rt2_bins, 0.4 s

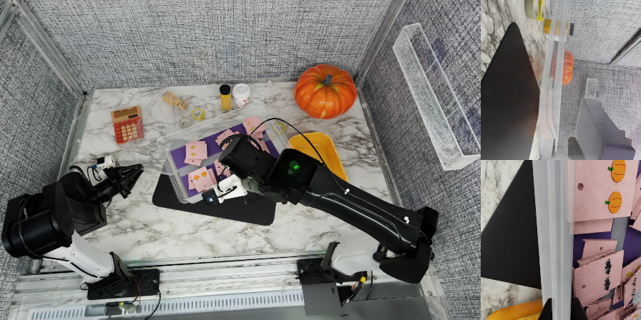R 210 -44 249, 45 29 -85, 79 32 53, 11. L 325 266 105, 63 -77 -9, 13 -1 99, 13. Camera -87 -25 889, 47 -3 -88, -6 -100 0

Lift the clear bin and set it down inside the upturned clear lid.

0 128 128 127 127 128 128 255 113 104 125 131 133 83 255
